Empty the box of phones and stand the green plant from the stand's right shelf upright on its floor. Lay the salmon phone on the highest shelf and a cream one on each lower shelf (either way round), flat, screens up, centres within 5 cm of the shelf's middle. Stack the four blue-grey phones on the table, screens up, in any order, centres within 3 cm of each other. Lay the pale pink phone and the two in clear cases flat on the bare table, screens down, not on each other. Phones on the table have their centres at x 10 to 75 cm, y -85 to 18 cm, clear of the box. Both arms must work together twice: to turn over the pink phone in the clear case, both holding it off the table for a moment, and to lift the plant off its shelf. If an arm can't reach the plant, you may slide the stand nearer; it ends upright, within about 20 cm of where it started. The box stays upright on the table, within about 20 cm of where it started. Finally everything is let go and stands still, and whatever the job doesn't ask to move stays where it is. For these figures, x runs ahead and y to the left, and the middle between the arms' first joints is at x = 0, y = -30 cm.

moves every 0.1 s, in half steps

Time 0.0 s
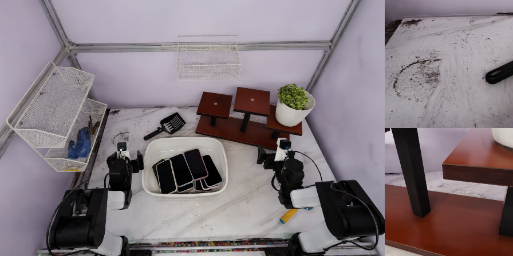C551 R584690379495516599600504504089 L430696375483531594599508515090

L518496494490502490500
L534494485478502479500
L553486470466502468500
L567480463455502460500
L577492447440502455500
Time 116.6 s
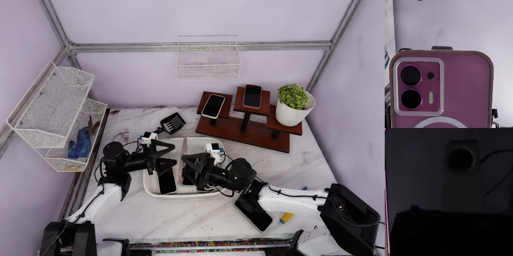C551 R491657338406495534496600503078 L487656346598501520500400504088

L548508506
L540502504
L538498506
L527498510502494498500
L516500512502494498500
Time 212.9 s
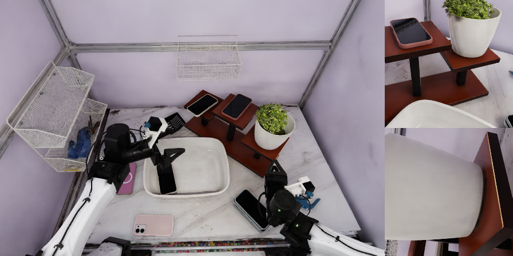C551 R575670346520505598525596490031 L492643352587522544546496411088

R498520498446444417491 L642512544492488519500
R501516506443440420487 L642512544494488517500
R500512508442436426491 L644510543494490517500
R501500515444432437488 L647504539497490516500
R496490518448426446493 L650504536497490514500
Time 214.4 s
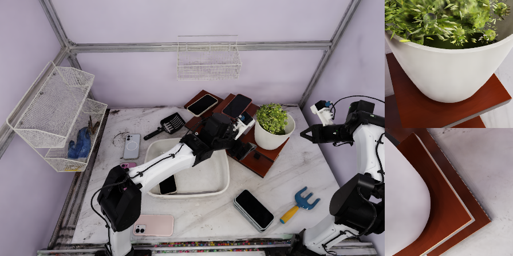C551 R605664376454573551589531534000 L551657365580543542547498412088

R446494581507444497500 L510476502503500495500
R440494571503466505500 L506490501
R458494536500486508500 L504502501
R478492518500496510500 L502504502
R491496506500500510500 L502504502
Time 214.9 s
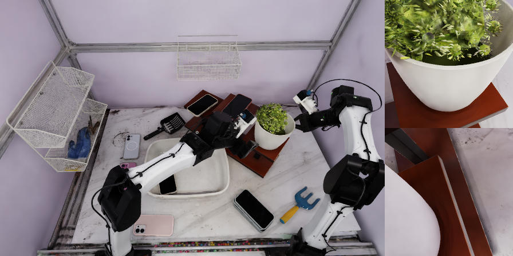C551 R597664386448574542581527552000 L552655365581542542547497412088

R494494507500500510500
R494496507500500510500
R494496507500500510500
R494496507500500510500
R494498507500500508500
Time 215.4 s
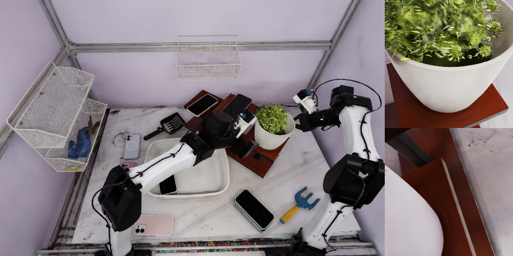C551 R596663387445573542580530553000 L552655365581541542547498412088

R497498503
hold
hold
hold
hold
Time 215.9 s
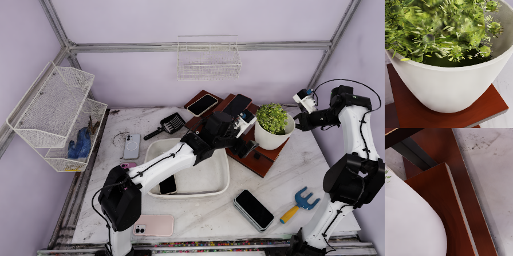C551 R596663387444571542579531553000 L552655365581541542547498412088

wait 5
R496502499 L524508511
R490502498 L548516524
R487508495 L563518532
R483512492 L563520530
R482510488 L548508523
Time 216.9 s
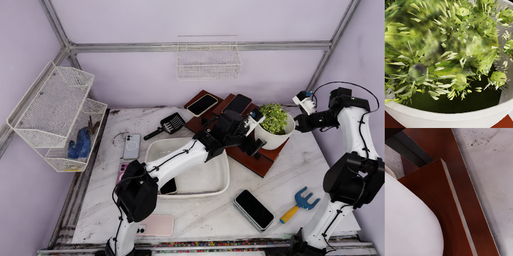C551 R596666387443572541579534551000 L562659371581541542547498412088

R478496487 L535498518
R463480480504494501500 L525490507500500498500
R451470471501490506500 L522486501503502497500
R445470468498490510500 L520490494503504497500
R446472464495490513500 L520488494503504495500
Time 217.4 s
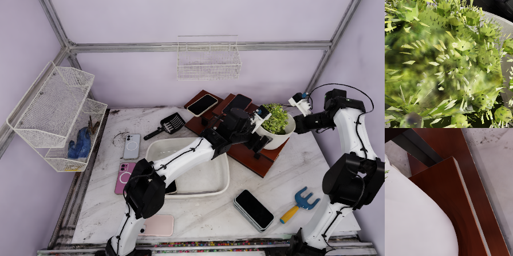C551 R592667386442571539578536551000 L567658373582539543547499412088

R449460463495490513500 L518476494503504495500
R447446462495488515500 L520464494503504495500
R447432460495488515500 L518456494503504495500
R445426462497488516500 L516458491501506496500
R442426455494490517500 L511458486500508498500
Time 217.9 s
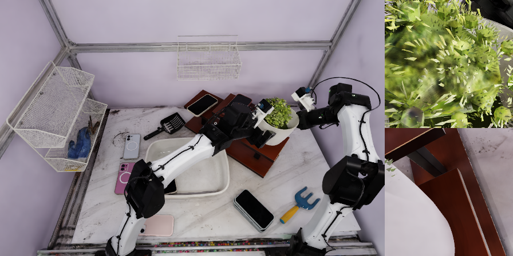C551 R593659386443571542579533552000 L567649373583536544547499412089

R439426450492490517500 L510456482500510498500
R432430443492494517500 L502462472500514500500
R427436438492496517500 L497470465500518502500
R419446421492500517500 L486476450500524502500
R411436408499502516500 L475466435502532500500
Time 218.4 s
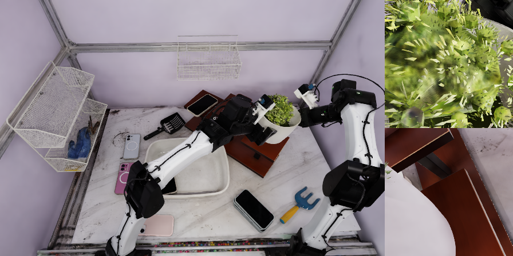C551 R592655384445571543581535546000 L566645371583537542545499411089

R400426393505506515500 L461458422505538497500
R396424392507508514500 L456458417507540495500
R391438395509508514500 L452470416505542495500
R392452401507510514500 L452484418505542497500
R388468411507508514500 L449500422505544497500
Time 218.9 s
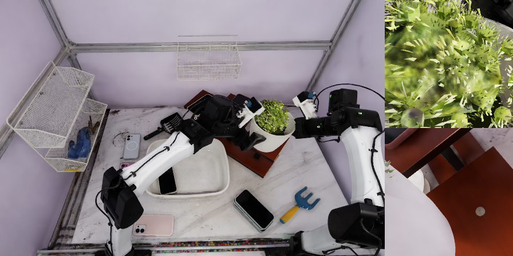C551 R580648367453572552588534532000 L553639359589537526528499404089

R384472418509508514500 L445506423505544497500
R377478433513506517500 L441514430507542495500
R375482445515506517500 L440520436507542495500
R371488462516502520500 L440528446508540493500
R368490478518500522500 L440534455508538493500
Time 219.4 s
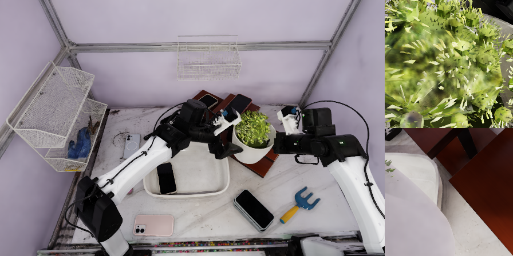C551 R564653356463573557593532520000 L536644353592538511513498401089

R364498494517498524500 L442542465506536493500
R362500505519496525500 L445546472506536493500
R360496513523496527500 L447548479506536491500
R357492519524494530500 L448548483506534491500
R355492527524494532500 L449542489506532489500
